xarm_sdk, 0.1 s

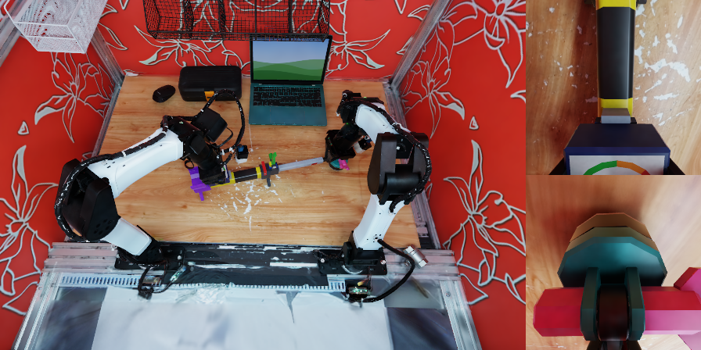R 332 -253 60, -6 25 -97, -97 -24 0, 12. L 241 103 107, 7 -25 -97, -97 -25 -1, 60. Camera -154 -33 869, 46 0 -89, 2 -100 1
right.set_servo_cartesian([332.1, -252.7, 60.4, 179.9, 14.7, -76.2])
right.set_gripper_position(110)
left.set_servo_cartesian([240.8, 102.7, 107.4, -179.4, -14.9, -75.9])
left.set_gripper_position(529)

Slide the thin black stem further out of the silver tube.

right.set_servo_cartesian([335.1, -261.6, 61.7, 180.2, 12.6, -76.2])
right.set_gripper_position(38)
left.set_servo_cartesian([238.2, 104.4, 107.5, -179.7, -14.7, -75.7])
left.set_gripper_position(474)
